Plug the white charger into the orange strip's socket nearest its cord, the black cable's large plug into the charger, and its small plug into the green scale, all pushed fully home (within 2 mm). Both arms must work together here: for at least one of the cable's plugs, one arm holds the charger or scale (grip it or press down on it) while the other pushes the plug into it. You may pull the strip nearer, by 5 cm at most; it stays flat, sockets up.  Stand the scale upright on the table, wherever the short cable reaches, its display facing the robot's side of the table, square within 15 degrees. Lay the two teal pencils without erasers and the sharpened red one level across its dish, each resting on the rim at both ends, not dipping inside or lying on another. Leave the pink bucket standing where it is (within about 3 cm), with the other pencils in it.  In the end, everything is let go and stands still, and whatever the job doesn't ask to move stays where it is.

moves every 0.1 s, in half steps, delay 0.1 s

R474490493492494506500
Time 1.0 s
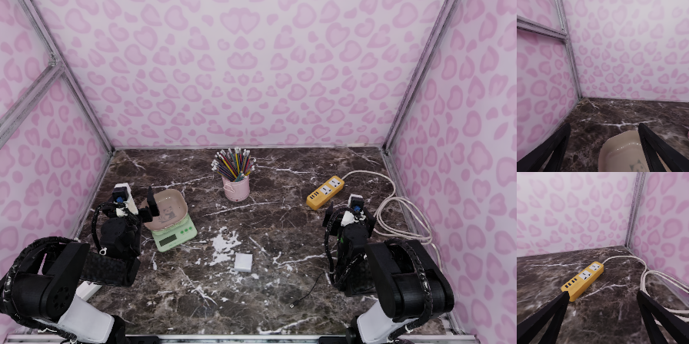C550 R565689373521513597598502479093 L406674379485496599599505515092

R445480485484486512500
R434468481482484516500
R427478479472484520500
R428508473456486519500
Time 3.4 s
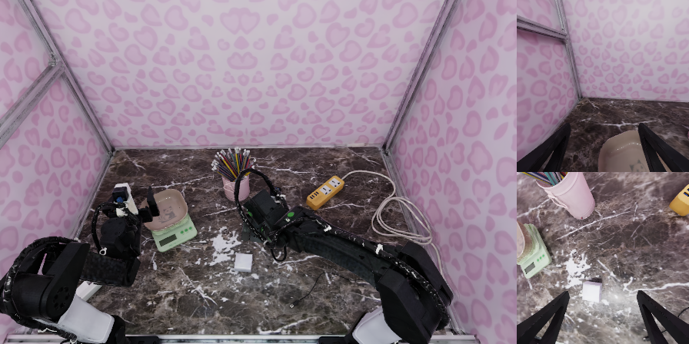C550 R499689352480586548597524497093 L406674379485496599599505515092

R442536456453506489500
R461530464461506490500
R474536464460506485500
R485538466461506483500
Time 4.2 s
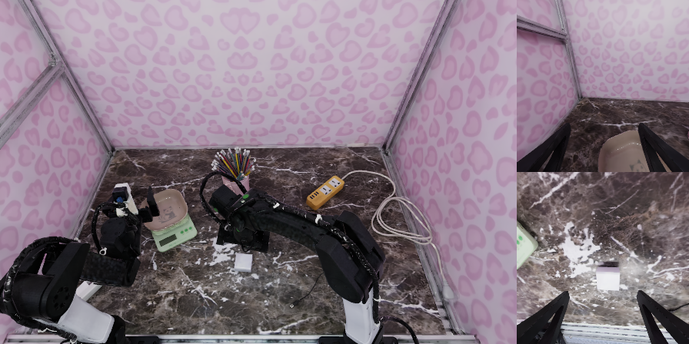C550 R486699347490598516598512487093 L406674379485496599599505515092

R505524481482502486500
R505522483484502487500
R504522486484502487500
R506520485484504487500
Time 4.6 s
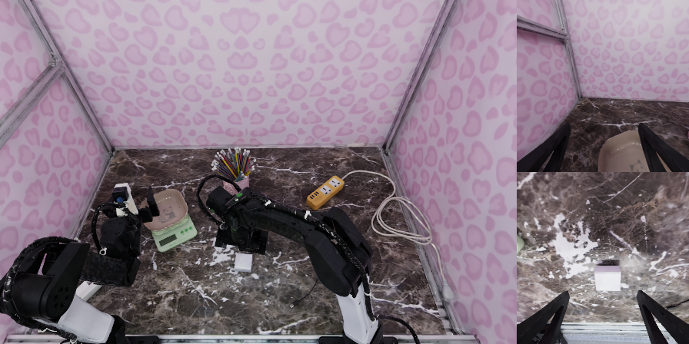C550 R485703346493599510599508486093 L406674379485496599599505515092

R506518488484504487500
R509514485487502490500
R510508487491502492500
R511504488494502492500
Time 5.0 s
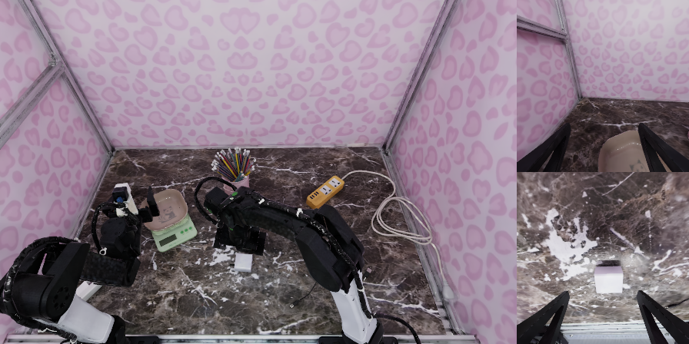C550 R484705346496600505599505485093 L406674379485496599599505515092

R513504490494502492500
R513502490494502492500
R513504490494502492500
R509504493495502494500
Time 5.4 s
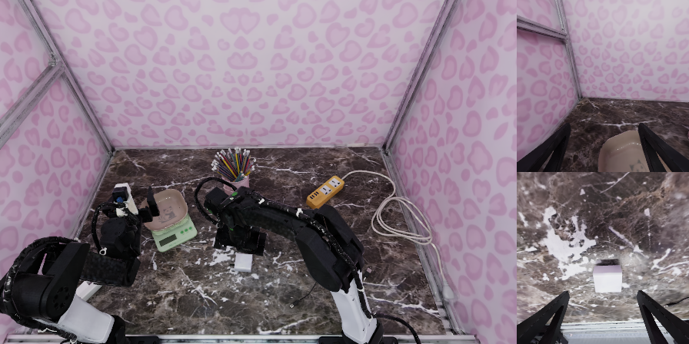C550 R484705345497600504599504485093 L406674379485496599599505515092

R506502495
R503502498
hold
hold
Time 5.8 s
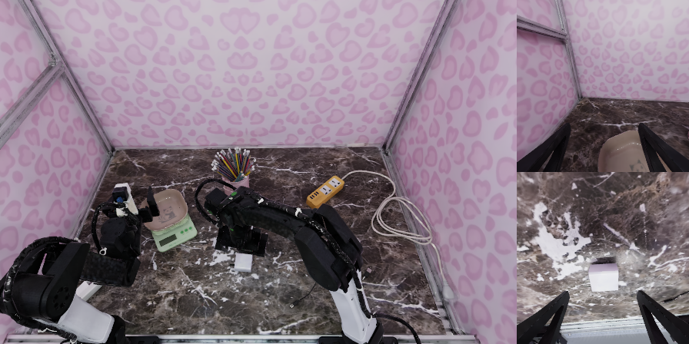C550 R486706344499600502599501484093 L406674379485496599599505515092

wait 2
R498518497500496500500
R498534494500492500500
R498540494500490500500
R498544491500490500500
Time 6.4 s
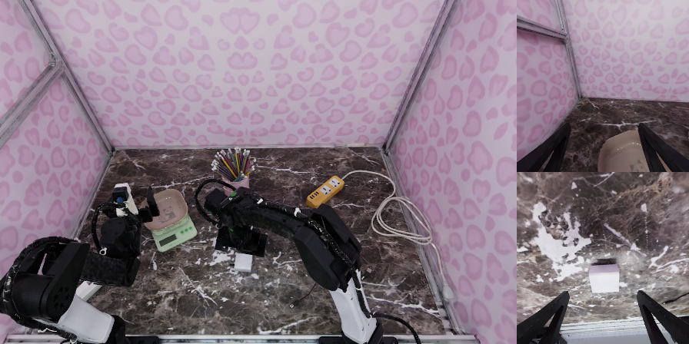C550 R485707344499600502599501484093 L406674379485496599599505515092

R497542492500490500500
R496536495501490502500
R496530495501490502500
R498526497501490502500
